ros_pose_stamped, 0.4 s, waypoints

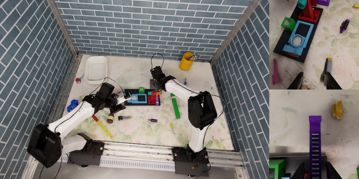R 436 -95 81, 52 3 -86, 7 -100 1, 37. L 241 115 128, 29 -56 -77, -91 -40 -5, 40. Camera -107 35 911, 51 2 -86, 7 -100 2
right_pose: {position: {x: 0.4359, y: -0.0949, z: 0.0812}, orientation: {x: -0.962, y: -0.037, z: -0.269, w: 0.007}}
right_gripper: {position: 0.0368}
left_pose: {position: {x: 0.2407, y: 0.1150, z: 0.1280}, orientation: {x: 0.784, y: -0.520, z: 0.295, w: 0.163}}
left_gripper: {position: 0.0397}

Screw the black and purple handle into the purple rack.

right_pose: {position: {x: 0.4191, y: -0.0978, z: 0.1040}, orientation: {x: -0.964, y: -0.043, z: -0.262, w: 0.005}}
right_gripper: {position: 0.0374}
left_pose: {position: {x: 0.2172, y: 0.0160, z: 0.0866}, orientation: {x: 0.715, y: -0.636, z: 0.229, w: 0.179}}
left_gripper: {position: 0.0400}
